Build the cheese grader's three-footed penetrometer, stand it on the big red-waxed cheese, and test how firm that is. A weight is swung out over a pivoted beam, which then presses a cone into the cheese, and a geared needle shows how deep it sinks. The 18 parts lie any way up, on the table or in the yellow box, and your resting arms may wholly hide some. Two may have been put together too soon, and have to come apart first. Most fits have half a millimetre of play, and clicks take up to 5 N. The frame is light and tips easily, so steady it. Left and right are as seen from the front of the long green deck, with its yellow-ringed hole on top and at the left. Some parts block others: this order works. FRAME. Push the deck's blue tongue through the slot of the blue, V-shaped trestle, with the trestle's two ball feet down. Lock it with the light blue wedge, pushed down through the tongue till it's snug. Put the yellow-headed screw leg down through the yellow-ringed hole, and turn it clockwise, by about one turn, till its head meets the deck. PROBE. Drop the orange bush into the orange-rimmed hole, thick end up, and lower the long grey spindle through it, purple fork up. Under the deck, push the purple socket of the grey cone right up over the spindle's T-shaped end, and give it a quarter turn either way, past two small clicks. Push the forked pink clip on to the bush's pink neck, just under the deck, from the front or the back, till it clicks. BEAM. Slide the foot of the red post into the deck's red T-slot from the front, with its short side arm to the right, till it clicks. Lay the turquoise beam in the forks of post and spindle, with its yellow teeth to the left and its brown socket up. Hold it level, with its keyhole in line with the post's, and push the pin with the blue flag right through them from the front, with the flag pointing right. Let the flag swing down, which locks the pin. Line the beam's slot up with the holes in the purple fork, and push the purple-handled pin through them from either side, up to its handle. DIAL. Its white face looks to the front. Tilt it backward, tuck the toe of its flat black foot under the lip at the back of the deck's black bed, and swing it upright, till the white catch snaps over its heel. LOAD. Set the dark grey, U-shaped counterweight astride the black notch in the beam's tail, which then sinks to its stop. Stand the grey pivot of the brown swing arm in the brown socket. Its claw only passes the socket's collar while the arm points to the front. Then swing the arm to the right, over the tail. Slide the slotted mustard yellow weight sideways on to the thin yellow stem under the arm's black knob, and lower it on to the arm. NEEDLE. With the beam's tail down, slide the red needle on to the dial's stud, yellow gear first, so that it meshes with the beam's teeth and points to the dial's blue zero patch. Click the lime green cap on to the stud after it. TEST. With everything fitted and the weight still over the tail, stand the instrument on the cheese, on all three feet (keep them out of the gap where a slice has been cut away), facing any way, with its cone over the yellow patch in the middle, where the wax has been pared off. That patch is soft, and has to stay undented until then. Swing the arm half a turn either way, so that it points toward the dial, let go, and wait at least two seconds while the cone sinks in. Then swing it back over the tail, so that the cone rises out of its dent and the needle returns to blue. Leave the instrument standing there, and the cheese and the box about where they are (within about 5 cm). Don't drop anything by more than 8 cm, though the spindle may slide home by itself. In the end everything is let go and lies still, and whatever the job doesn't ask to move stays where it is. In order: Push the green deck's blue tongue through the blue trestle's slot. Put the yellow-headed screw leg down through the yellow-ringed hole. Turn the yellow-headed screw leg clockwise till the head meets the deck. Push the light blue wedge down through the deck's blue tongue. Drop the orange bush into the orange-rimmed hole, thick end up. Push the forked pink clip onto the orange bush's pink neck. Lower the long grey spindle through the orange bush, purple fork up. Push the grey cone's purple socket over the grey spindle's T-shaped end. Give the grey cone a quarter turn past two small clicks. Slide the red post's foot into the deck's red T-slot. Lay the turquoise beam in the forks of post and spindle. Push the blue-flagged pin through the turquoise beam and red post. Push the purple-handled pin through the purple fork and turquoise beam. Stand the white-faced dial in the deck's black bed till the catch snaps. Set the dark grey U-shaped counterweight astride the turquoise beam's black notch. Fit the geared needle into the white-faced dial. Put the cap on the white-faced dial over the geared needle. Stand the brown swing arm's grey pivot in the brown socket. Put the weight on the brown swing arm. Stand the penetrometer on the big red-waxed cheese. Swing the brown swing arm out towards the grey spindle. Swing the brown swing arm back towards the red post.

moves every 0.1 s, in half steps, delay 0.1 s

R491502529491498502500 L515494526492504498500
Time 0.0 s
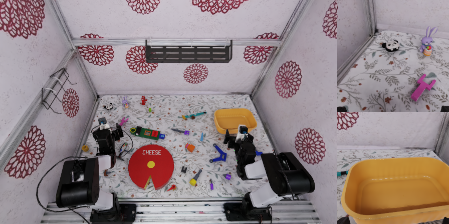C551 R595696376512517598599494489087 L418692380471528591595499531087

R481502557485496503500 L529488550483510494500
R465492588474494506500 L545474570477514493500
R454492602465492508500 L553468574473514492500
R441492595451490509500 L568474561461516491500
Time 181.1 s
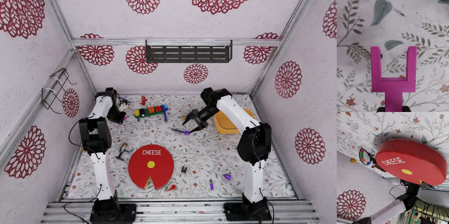C551 R524678367429567477558536427046 L429707397506599512595498468013

R509478498508498500500 L617398420492430500490
R504484499506500501500 L625430420489418502490
R502494500 L629460429491408502490
L629474442495402505490
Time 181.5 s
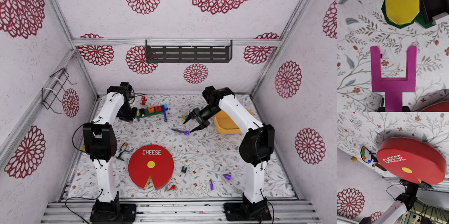C551 R525674367429568479558539429046 L451692387503599510600498494013

R500506502 L627492458501400504490
R500506502 L623506473505398505490
R500506502 L614536496509404506490
R500506502 L606566514509410506490
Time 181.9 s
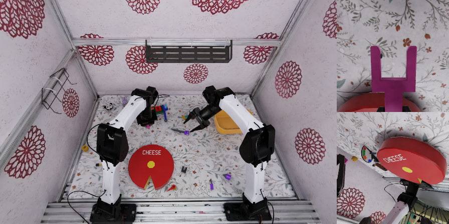C551 R525674367429568480558540429046 L476693380498600509594499534013

R500506500 L579590531509424506490
R500506500 L559592547513438505490
R500506500 L535576553516456504490
L521562558516468502490
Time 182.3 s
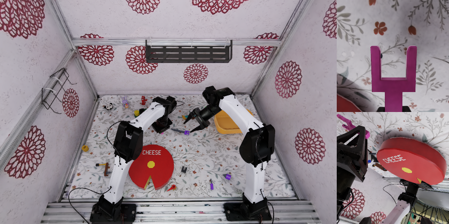C551 R525675367429568479558539429046 L491710381492599506578503562013

L510542547514480501490
L502528535514488503490
L497520524512494503490
L492522517509496504490
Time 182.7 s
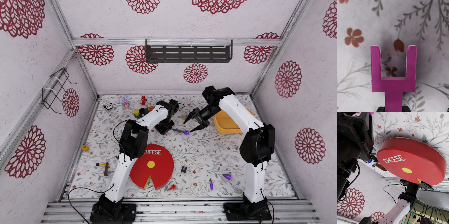C551 R525675367429568480558539429046 L494719386492599509572500570013

L489518510505498505490
L490508508505498505490
L490502508503498505490
L487502503501498506490
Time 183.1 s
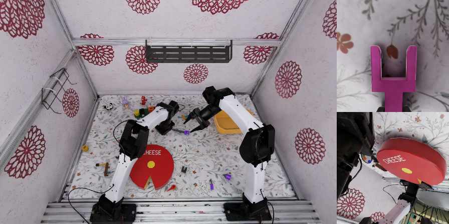C551 R525675367429568479558539429046 L494721387493599511571497570013

L487502503501498506490
L487502503501498506490
L489502502501500506490
L492502500
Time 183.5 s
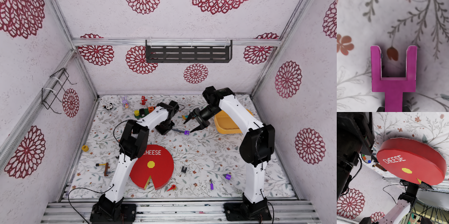C551 R525675367429568479558539429046 L494721387492599512571498570013

L494500499
L496500499
hold
hold
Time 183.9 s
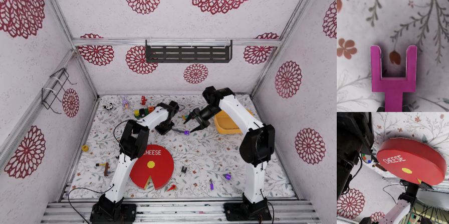C551 R525675367429568479558539429046 L493722388490599512571499570013

L502498499500500500516
L504498501500500500516
L504496501500500498513
L503496503
